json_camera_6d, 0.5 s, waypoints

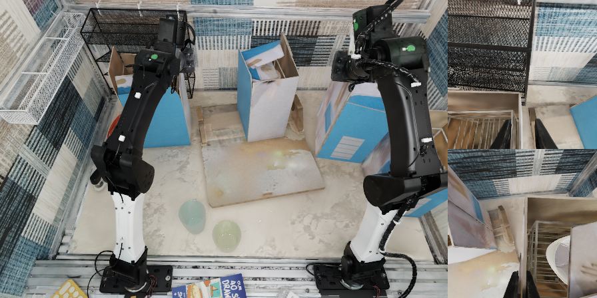R 320 -205 723, 12 -16 98, 99 12 -11, 6. L -135 -273 832, -3 -37 93, 100 -5 2, 25. Camera 861, -2 -56 -83
{"right": {"position": [0.320, -0.205, 0.723], "rotation": [0.099, -0.980, -0.174, 0.987, 0.118, -0.106], "gripper": 0.006}, "left": {"position": [-0.135, -0.273, 0.832], "rotation": [-0.039, -0.929, -0.368, 0.999, -0.049, 0.016], "gripper": 0.025}}

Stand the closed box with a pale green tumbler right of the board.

{"right": {"position": [0.333, -0.253, 0.765], "rotation": [-0.083, -0.967, -0.241, 0.996, -0.085, -0.001], "gripper": 0.000}, "left": {"position": [-0.135, -0.273, 0.832], "rotation": [-0.039, -0.930, -0.366, 0.999, -0.048, 0.016], "gripper": 0.026}}
